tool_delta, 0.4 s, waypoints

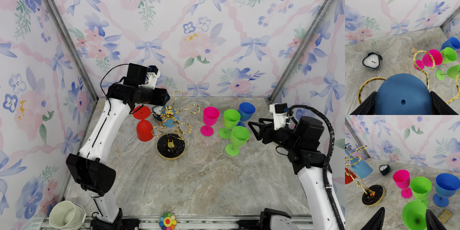R 329 598 436, -47 33 82, 88 21 42, 59. L -57 569 555, 46 67 58, 88 -25 -41, 73. Camera 902, -1 78 62, 100 1 0

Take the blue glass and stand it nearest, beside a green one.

R563449492530538498501 L508502508503500499490
